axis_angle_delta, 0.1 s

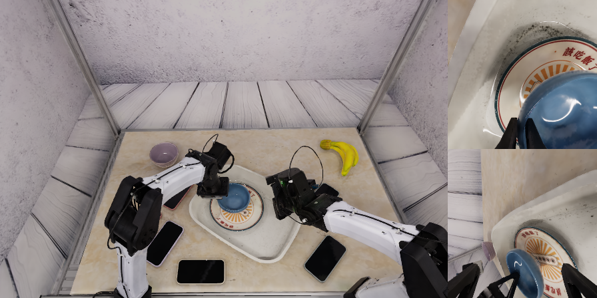R 330 -104 131, 68 30 -67, -62 -27 -74, 87. L 349 82 75, 16 -16 -97, -11 -98 14, 8. Camera -146 37 885, 66 2 -75, 1 -100 -2

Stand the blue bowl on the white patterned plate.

right position: 0.0 0.0 0.0; rotation: 0.17 -0.93 -0.32 0.1; gripper: 8.7
left position: 0.4 -1.7 0.9; rotation: -0.70 -0.55 -0.45 6.4; gripper: 0.0
